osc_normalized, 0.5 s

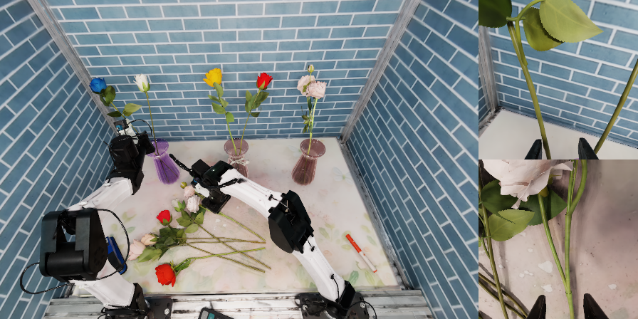R 327 66 83, 8 11 -99, 80 -60 0, 30. L 542 350 269, 97 16 -16, 19 -96 19, 29. Camera -60 -25 846, 63 0 -78, -2 -100 -2

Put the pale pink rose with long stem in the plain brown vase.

[0.017, 0.019, -0.243, 0.002, 0.001, 0.001, 0.35, -0.170, -0.022, 0.020, 0.000, 0.005, -0.003, 0.35]
